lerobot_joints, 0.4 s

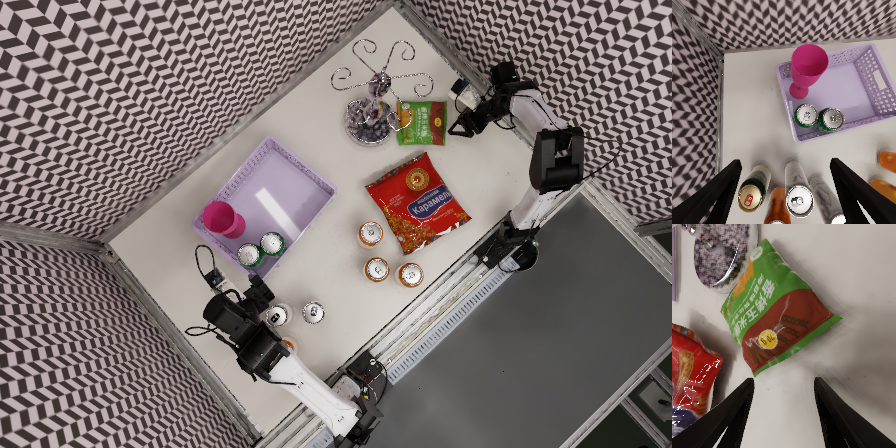R joints -34 108 68 -48 -35 -38, 335 -413 40, 35 45 -82, 17 -89 -42, 60. L joints 8 82 89 -61 8 10, 362 334 263, 59 -5 -81, -8 -100 0, 89. Camera 210 164 1382, 10 -9 -99, -66 -75 0
{"right_j1.pos": -33.7, "right_j2.pos": 107.9, "right_j3.pos": 68.5, "right_j4.pos": -47.7, "right_j5.pos": -35.2, "right_j6.pos": -38.5, "right_grip.pos": 67, "left_j1.pos": 8.2, "left_j2.pos": 82.1, "left_j3.pos": 88.7, "left_j4.pos": -60.6, "left_j5.pos": 7.8, "left_j6.pos": 10.3, "left_grip.pos": 99}

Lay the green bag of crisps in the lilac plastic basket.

{"right_j1.pos": -37.1, "right_j2.pos": 104.2, "right_j3.pos": 61.4, "right_j4.pos": -37.6, "right_j5.pos": -44.8, "right_j6.pos": -17.7, "right_grip.pos": 66, "left_j1.pos": 8.2, "left_j2.pos": 82.0, "left_j3.pos": 88.6, "left_j4.pos": -60.6, "left_j5.pos": 7.8, "left_j6.pos": 10.3, "left_grip.pos": 100}
